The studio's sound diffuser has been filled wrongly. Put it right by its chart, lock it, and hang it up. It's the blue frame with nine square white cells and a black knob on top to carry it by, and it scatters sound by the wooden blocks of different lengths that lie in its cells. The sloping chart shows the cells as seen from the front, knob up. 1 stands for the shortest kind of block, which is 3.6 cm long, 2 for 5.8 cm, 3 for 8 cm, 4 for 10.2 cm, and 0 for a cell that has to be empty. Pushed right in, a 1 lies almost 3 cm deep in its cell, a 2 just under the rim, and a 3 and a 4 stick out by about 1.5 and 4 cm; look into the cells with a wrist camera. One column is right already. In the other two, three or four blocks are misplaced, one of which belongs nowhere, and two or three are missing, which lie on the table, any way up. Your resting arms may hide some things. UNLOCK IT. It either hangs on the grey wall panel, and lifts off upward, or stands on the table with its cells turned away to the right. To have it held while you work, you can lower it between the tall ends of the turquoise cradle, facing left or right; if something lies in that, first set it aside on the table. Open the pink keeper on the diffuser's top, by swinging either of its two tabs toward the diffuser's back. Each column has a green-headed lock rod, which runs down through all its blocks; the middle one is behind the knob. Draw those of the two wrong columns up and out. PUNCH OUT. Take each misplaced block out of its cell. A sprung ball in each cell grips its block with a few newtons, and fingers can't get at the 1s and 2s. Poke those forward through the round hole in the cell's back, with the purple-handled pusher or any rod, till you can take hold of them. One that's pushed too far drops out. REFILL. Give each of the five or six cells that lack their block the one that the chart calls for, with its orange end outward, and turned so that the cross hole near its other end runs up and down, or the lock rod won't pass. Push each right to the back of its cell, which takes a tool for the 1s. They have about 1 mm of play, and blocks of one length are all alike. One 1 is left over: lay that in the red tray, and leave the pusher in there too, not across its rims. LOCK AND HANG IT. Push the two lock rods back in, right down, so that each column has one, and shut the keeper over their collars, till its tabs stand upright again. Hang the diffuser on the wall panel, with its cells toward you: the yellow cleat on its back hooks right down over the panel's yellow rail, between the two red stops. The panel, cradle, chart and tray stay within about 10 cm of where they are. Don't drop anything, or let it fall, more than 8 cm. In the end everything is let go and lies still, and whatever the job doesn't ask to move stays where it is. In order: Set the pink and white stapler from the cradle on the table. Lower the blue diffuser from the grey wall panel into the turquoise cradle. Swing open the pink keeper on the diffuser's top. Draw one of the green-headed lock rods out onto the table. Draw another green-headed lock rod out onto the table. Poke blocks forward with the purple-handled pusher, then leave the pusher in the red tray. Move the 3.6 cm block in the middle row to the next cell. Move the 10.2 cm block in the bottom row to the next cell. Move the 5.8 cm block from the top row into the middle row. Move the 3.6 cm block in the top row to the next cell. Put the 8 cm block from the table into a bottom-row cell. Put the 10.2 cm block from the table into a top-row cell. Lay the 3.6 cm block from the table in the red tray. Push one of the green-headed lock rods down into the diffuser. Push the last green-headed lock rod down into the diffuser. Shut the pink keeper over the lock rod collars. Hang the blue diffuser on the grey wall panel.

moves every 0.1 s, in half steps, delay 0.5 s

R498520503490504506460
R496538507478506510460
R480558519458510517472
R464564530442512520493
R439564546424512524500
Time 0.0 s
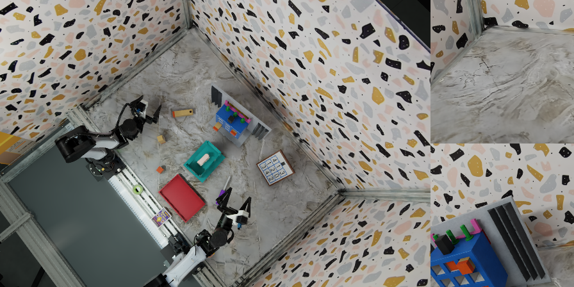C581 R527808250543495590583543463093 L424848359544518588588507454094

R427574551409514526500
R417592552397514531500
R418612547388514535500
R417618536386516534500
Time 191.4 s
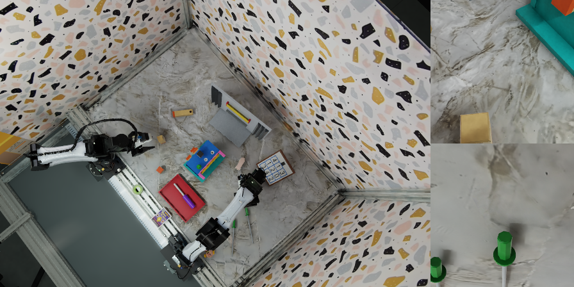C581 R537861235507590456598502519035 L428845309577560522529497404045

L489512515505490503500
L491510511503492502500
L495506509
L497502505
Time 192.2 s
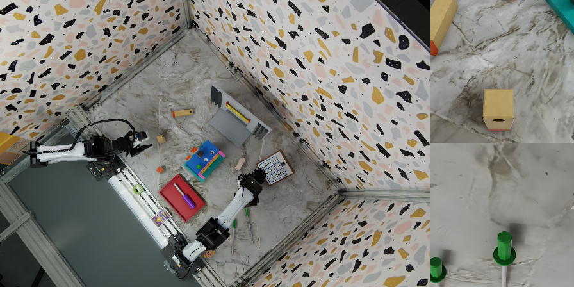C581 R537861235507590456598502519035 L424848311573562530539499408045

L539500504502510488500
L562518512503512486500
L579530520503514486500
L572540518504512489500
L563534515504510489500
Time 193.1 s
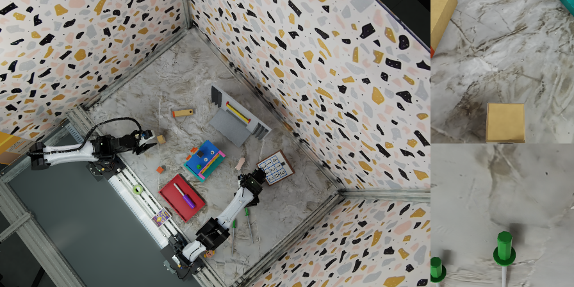C581 R537861235507590456598502519035 L431858315571564530539500408045

L514494499501506494500
L511496497503506495500
L510496499502506497500
L508496498502506497500
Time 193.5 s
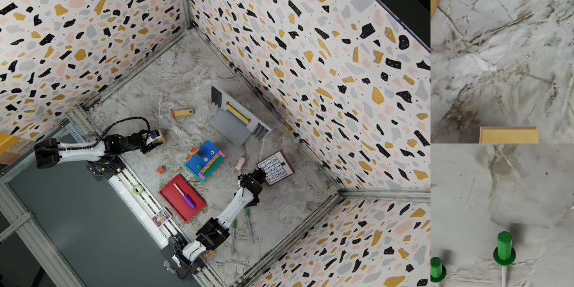C581 R537861235507590456598502519035 L434865316571564529537500407045

L508496498501506498500
L508496498
L505496499
L505496499
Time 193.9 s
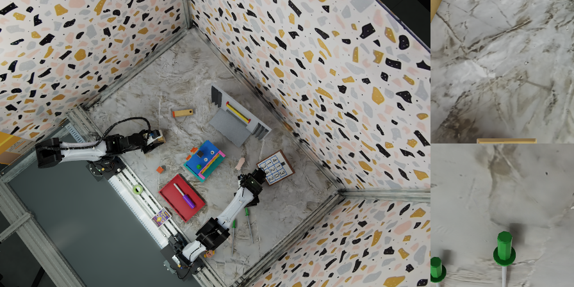C581 R537861235507590456598502519035 L435865316572563529537500407045

L504494500
L503496499
L502496501
hold
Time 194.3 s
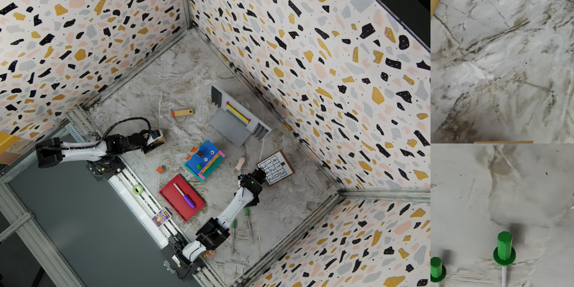C581 R537861235507590456598502519035 L436865316573563528536500407045

hold
hold
hold
hold
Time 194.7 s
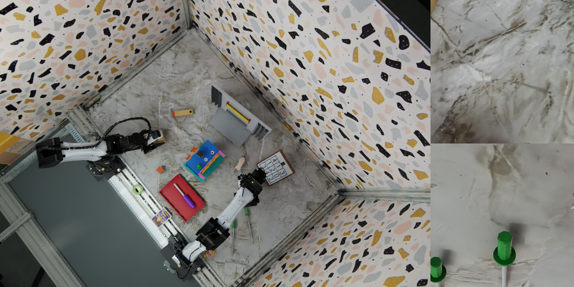C581 R537861235507590456598502519035 L436864316573562527535500406045

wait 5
L502498501501500498460
L500498500501500498460
L500500500500500500475
L500500500500500500475
L500500500500500500475
hold
hold
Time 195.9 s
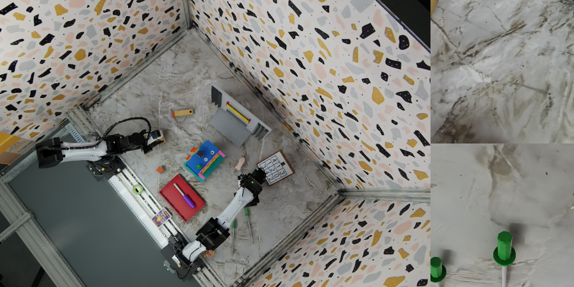C581 R537861235507590456598502519035 L436864316574562527535500406026

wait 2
L495496497498500503490
L489490496498500508490
L489464496499502511490
L489444496498504512490
L490450497499510522490
L486470497498516531490
L476508498497524554490
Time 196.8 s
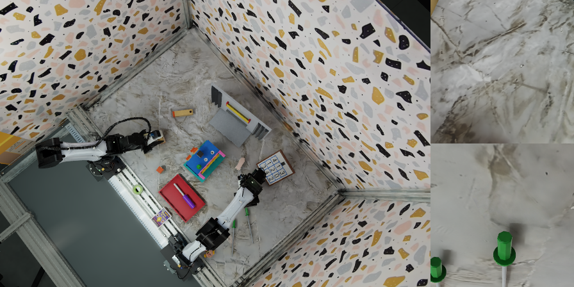C581 R537861235507590456598502519035 L436864316573563527535500406026

L469534498497530570490
L463548504497538590490
L459548507497544602490
L457542510496546608490
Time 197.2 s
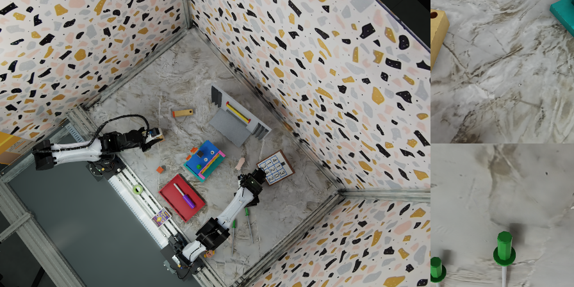C581 R537861235507590456598502519035 L437850317573563527533502405026

L455538511497548609490
L447536511497546609490
L443534511497546609490
L445526508497542602490
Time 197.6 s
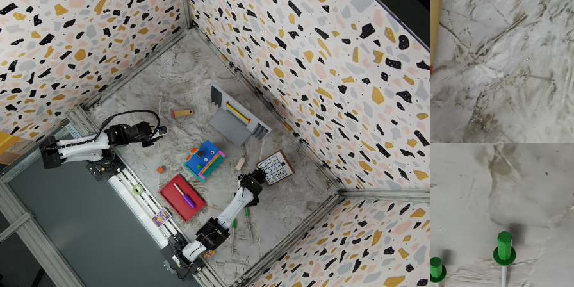C581 R537861235507590456598502519035 L437853320547587518517511402026

L449520505497538593490
L451516502496530579490
L453514501499526566490
L457520498498518552490
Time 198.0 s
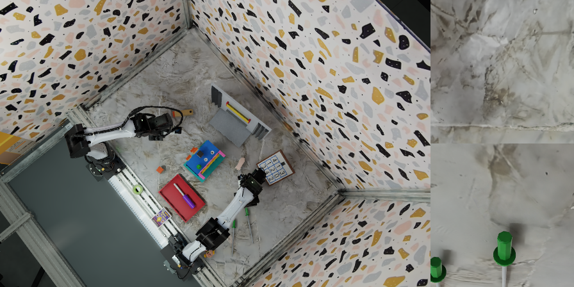C581 R537861235507590456598502519035 L439858325506599511491512401026

L464528495499514541490
L466538495498510531490
L470544492498508524490
L471540490498506520490
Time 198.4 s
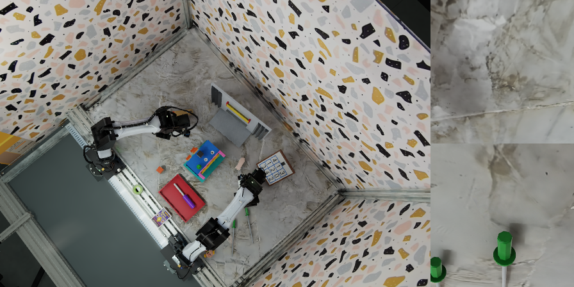C581 R537861235507590456598502519035 L439862328475596513473506404026

L468538488498504520490
L466536487497504521490
L466534487497504521490
L463530488497504521490
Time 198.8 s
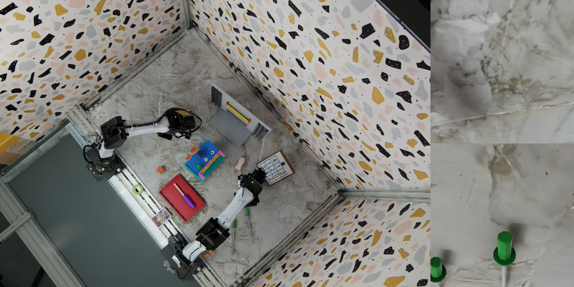C581 R537861235507590456598502519035 L439867328467593514469503405026

L461526487497504521490
L461520487497504521490
L461516487497504521490
L461514487497504521490
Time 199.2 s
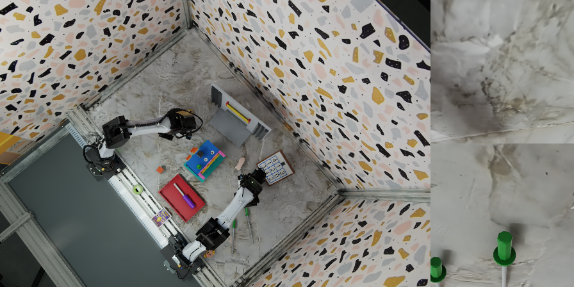C581 R537861235507590456598502519035 L439870328467593514469503405026

L461514487496504523490
L461514487496504523490
L464510486497504521490
L469506489498502515490
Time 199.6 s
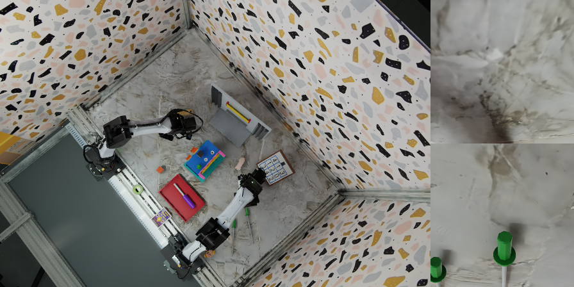C581 R537861235507590456598502519035 L439872328467593514469504405026

L479502493497500510490
L490500497
hold
hold
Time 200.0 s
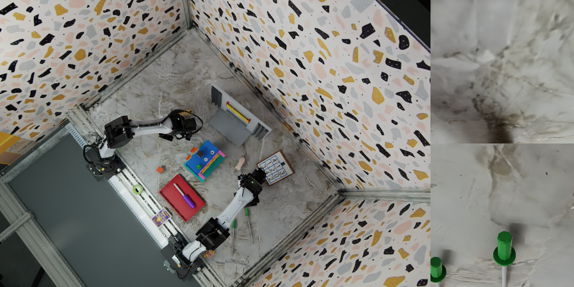C581 R537861235507590456598502519035 L437873328463592515467502406026

L504498500
L504498500
L504498500
L505498499
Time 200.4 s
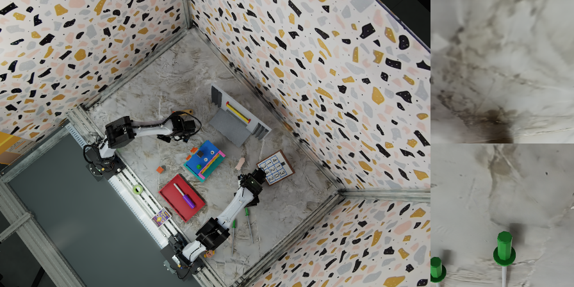C581 R537861235507590456598502519035 L434874327458590514466499406026

L504498500
L504498500
L504498500
L504498500
L504498500
L503498502
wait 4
L500500500500500500515
L500500500500500500515
L500500500500500500513
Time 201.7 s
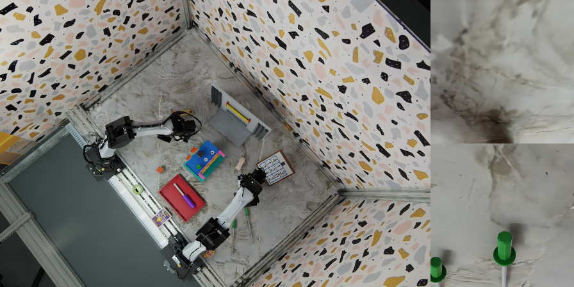C581 R537861235507590456598502519035 L434874327459590514467499406026

hold
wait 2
L497486498501500503500
L492470498500500504500
L492448498499500502500
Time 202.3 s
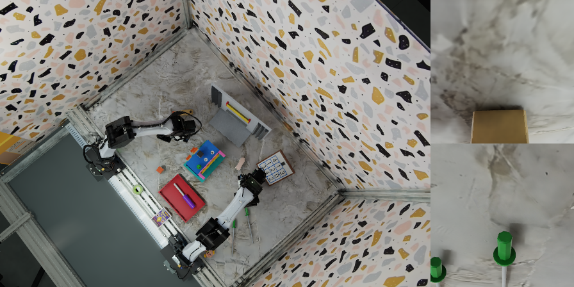C581 R537861235507590456598502519035 L434874327459590514467499406039

L494432499498500499500
L497434501496502486507
L502440504494502474507
L497458505487504458500
L492478509481506445500
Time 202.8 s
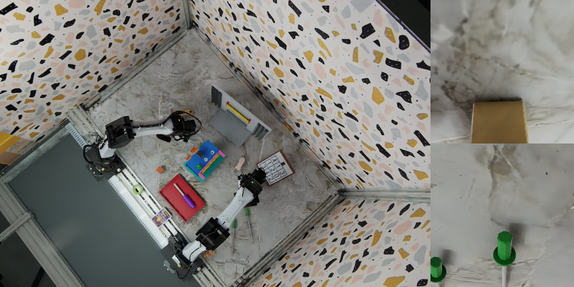C581 R537861235507590456598502519035 L434871327457589513467498406039

L482492511475510428500
L485492514471512410500
L484488516471514398500
L488482516472516392500
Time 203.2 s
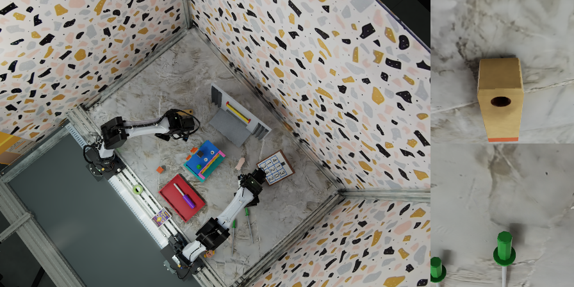C581 R537861235507590456598502519035 L435863327466593512466500406046

L491484516474518393500
L490484513477520395500
L493484512483518405500
L495482509490516413500
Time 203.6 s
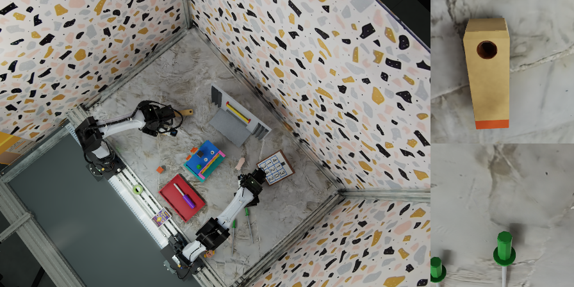C581 R537861235507590456598502519035 L424861329499600497468496405046

L499480506493514427500
L500484504495512440500
L502490501496510454500
L501494494495506465500
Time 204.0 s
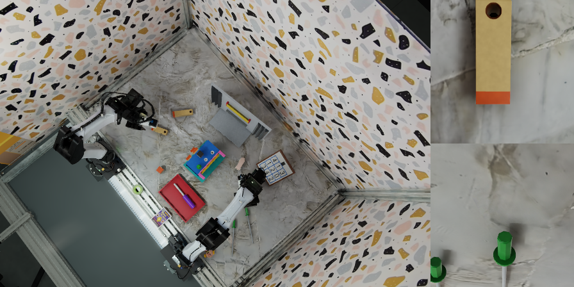C581 R537861235507590456598502519035 L416861332542589482470495405046

L503494490496504475500
L503496490498502480500
L505496491497502485500
L505498491497500489500
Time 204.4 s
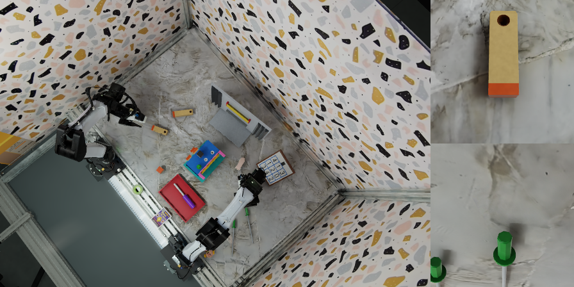C581 R537861235507590456598502519035 L413860335563574478468499405046

L505498491497500489500
L507498492499500490500
L507498492498500492500
L506498494498500492500
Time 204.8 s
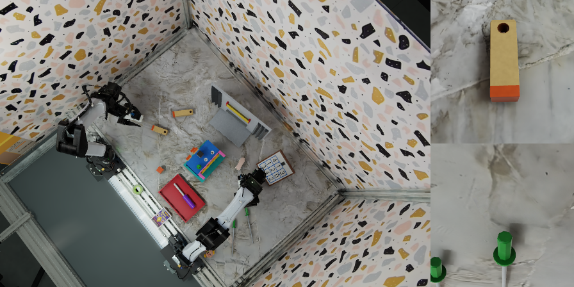C581 R537861235507590456598502519035 L412859335568569476467501406046

hold
hold
hold
hold
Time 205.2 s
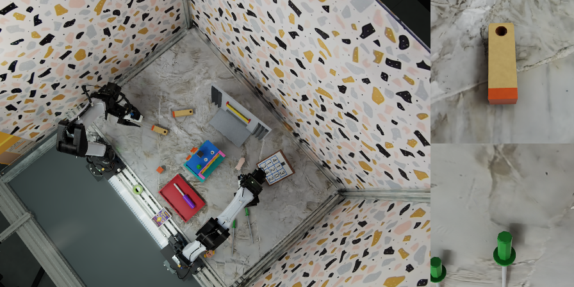C581 R537861235507590456598502519035 L413859334569567475466500406046

hold
hold
hold
L510506506502500492500
